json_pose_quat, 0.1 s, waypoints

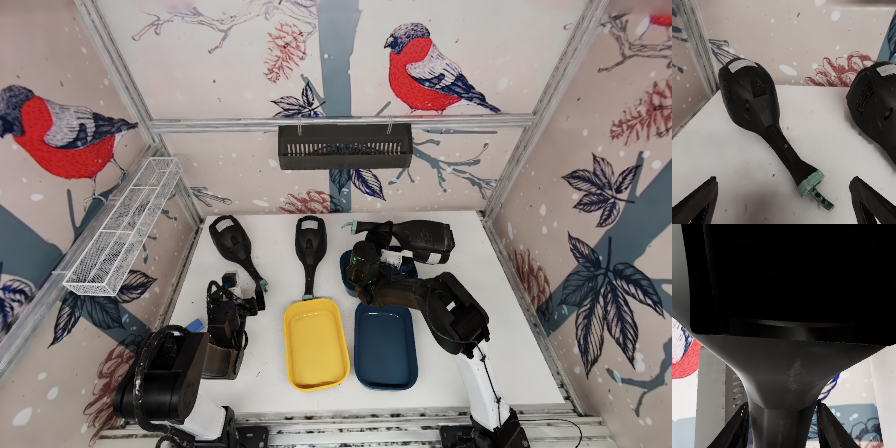R 511 -116 202, 83 -56 2, 7 7 -100, 44. L 370 317 119, 97 9 -21, 9 -100 -1, 91. Camera -93 43 896, 67 0 -74, -1 -100 0
{"right": {"position": [0.511, -0.116, 0.202], "rotation": [0.367, -0.299, 0.632, -0.614], "gripper": 0.044}, "left": {"position": [0.370, 0.317, 0.119], "rotation": [0.034, -0.777, -0.034, -0.627], "gripper": 0.091}}

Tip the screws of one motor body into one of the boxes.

{"right": {"position": [0.511, -0.130, 0.186], "rotation": [0.252, -0.442, 0.567, -0.648], "gripper": 0.000}}
